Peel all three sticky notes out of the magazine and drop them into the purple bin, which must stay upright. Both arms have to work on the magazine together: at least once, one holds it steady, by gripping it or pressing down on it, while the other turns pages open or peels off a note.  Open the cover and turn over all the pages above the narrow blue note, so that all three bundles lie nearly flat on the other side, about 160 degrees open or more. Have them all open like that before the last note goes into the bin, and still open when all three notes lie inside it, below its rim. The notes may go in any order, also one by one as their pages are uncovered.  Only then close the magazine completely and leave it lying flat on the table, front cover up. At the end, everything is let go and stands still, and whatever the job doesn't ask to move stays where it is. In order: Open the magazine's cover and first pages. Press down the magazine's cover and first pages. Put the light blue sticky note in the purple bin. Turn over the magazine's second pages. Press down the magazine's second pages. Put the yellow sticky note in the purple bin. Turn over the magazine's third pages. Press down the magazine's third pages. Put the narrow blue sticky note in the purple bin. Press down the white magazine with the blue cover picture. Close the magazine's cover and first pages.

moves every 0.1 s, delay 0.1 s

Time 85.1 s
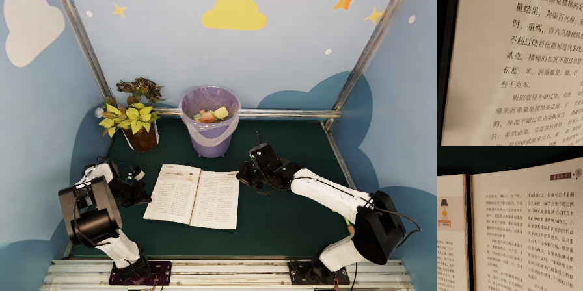C550 R528689362449577539578560485000 L441706347560580512579439513000

R495554489480510511500 L478490548509464477500
R495546495488506507500 L478492551510467480500
R494541500494504505500 L479493549510471482500
R495535504497502503500 L485498539508481487500
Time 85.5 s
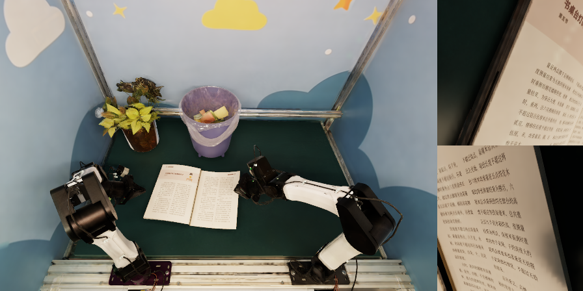C550 R527705357445579529571562466000 L434705358565567536558426534000

R496533505498502502500 L490503529506488491500
R497531504 L496510518505493494500
R499530502 L500513512505496496500
R501529500 L504515506505498497500
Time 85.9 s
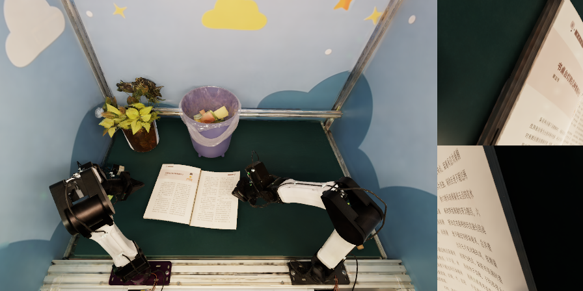C550 R525714359444577531568564465000 L431708365565561546547421539000

R503529499497500499500 L506515503504498498500
R505526497496500498500 L504509503504499499500
R506524496496500497500 L502503505505499499500
R507522494495500497500 L501499506505499499500
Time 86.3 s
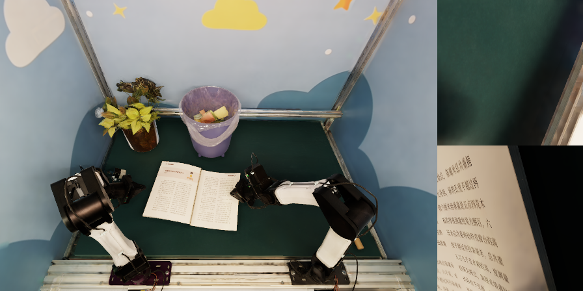C550 R524716360441574532566567466000 L432712364565561546546421539000

R508522493494500496500 L502499505504499498500
R509521493494500495500 L503499504503499498500
R509521492494500495500 L503499503503500498500
R509521492494500495500 L503499502503500498500
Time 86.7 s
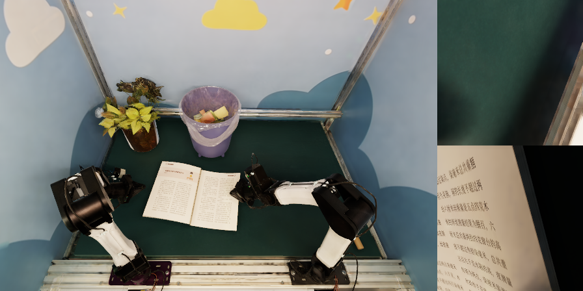C550 R524716360441574532566567467000 L431712365564560548546420539000

R509521493494500495500 L502499502
R509520492494500495500 L502500501
R509519491494500495500
R509516491494500495500
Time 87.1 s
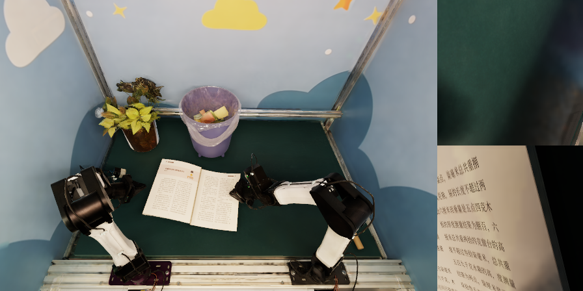C550 R524717360441574532566567467000 L432712366565558549545418537000

R508513492495501496500
R507512492495500496500
R507512493496500496500
R507511493496500496500
R507511493496501496500
R507511493496501496500
R507511493496501496500
R507511493496501496500
R507511493496501496500
R507511493496501496500
R507511493496501496500
R507511493496501496500
R507511493496501496500 L506502499
R507511493496501496500 L512503498
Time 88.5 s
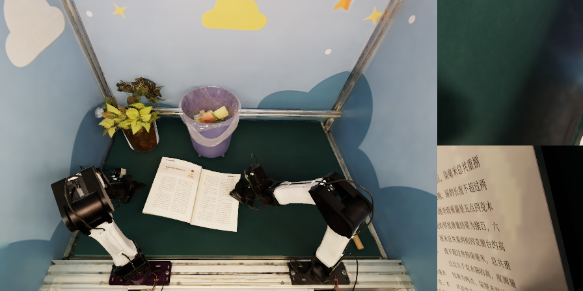C550 R524718360441574531566567467000 L432712366565558549545418536000

R507511493496501496500 L522503497
R507511493496501496500 L527500499
R507511493496501496500 L526490502504498503500
R507511493496501496500 L522482507506497505500
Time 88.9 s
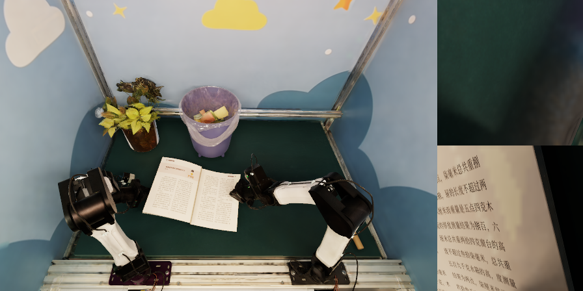C550 R524718360441574531566567467000 L442716361569558544542419540000

R507511493496501496500 L514471510506496505500
R506511493496501497500 L513464508504496504500
R506510493496501497500 L511458507503496503500
R506510493496501497500 L511454504502496502500
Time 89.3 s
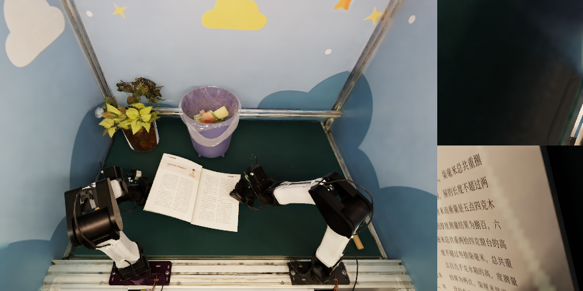C550 R524718360441574531566567467000 L450707362567558547545418536000

R506510493496501497500 L514455502501497501500
R506510493496501497500 L516455502500497501500
R507508493496501497500 L519457503500497502500
R507507493496501497500 L521458503501496502500
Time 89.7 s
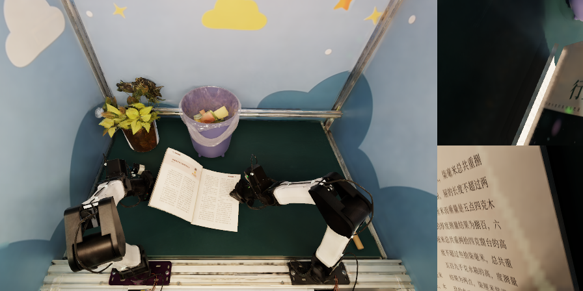C550 R524718360441574531566567467000 L456698361567558547545418536000

R512496492496501497500 L524459503502496502500
R517486492496501497500 L524461503502495502500
R525473491496500497500 L526464504502495502500
R527461493 L527466505503494502500
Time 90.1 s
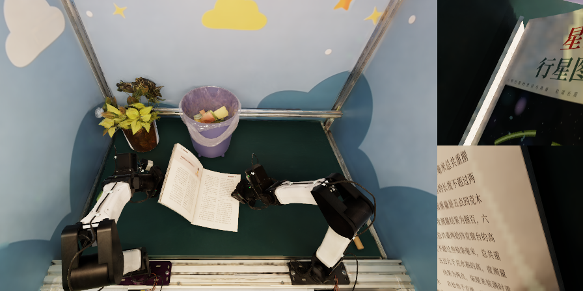C550 R527718358443577528568564464000 L467689360568559544546419537000

R527454497501500500514 L530469505503494501500
R523449502505499503509 L531470507505493501500
R525447505507498505523 L531471510507492501500
R527445507509497507515 L530471513508492501500
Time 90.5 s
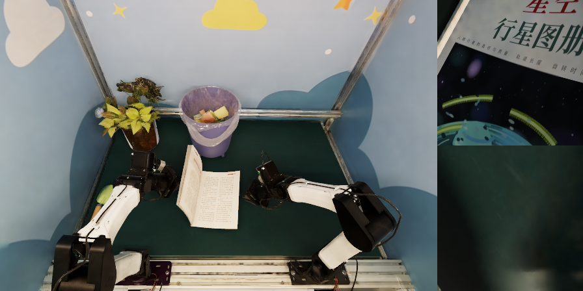C550 R541712354450584522572554456016 L481685356568562540548422540000

R532445507510497508526 L530475515509491500500
R535447506511496508517 L531478516510491500500
R534451505511495507526 L531481516510491499500
R532454504511494507518 L529486517510491499500
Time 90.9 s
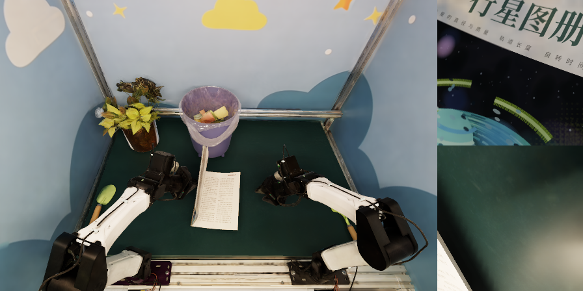C550 R556704353450583523569555453049 L494684354567563540550423539000

R523458505512494506526 L519488518508491498514
R516458509514494506517 L511488519508491498507
R504460513516494506513 L493481519508492498519
R498462517516495506505 L480474518508493498513
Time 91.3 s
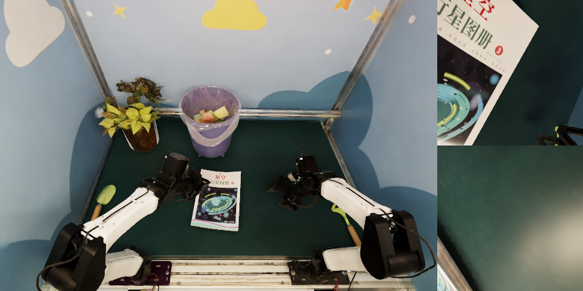C550 R566702349449584519570553452077 L499685355565563542549423540013

R493464520516495506500 L465466517508495498527
R492464522517497506500 L453456516508497498519
R492465524517498505500 L450448513509500498528
R493466524517498505500 L451448508509502499519
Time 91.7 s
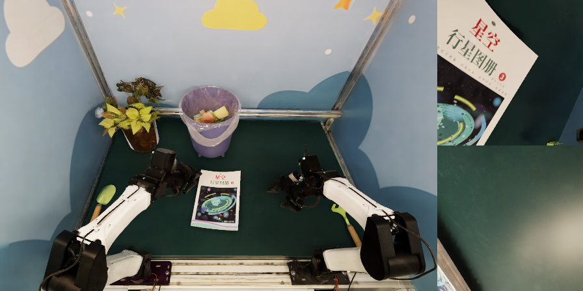C550 R566701348447583517570554454079 L488680359562562547545422544044

R494469522516499505500 L460458501507504500527
R495479517512499504500 L468466497506505501518
R498490510506500502500 L483475495505506501513
R499497505 L492481497505505501505
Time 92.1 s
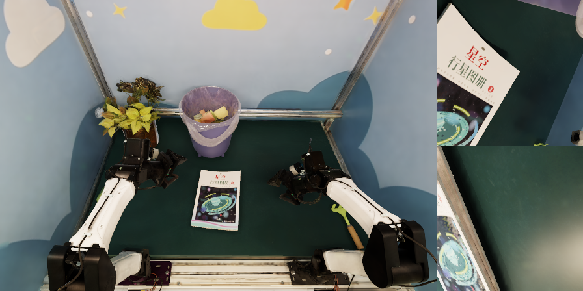C550 R564693353443578527568563463079 L473669361563560549544420542077

R500499503 L498487499505504501500
L497488502505502501500
L496487504506500501500
L496486505506499501500
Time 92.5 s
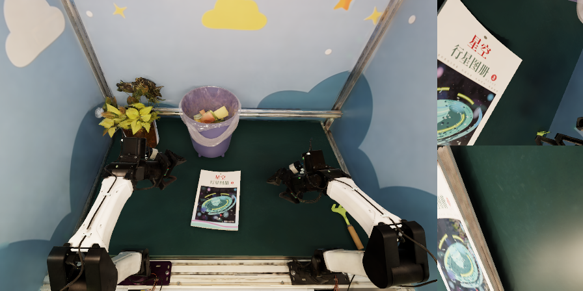C550 R564692354443577528568563464079 L474669360565561546545421541080

R501502500 L497487505506499501500
L498489504505500501500
R501502500 L498493503504500501500
L498495502503499500500
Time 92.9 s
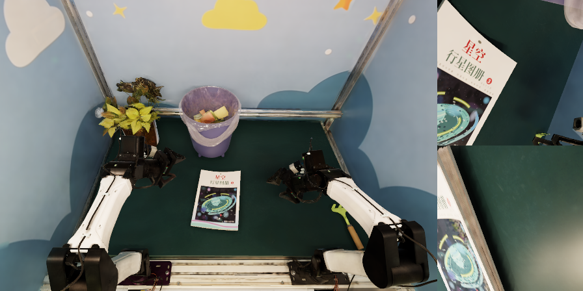C550 R564692354443577528568563464079 L473667361565559548546420538080

L499497501
L500498501
L500499501
hold
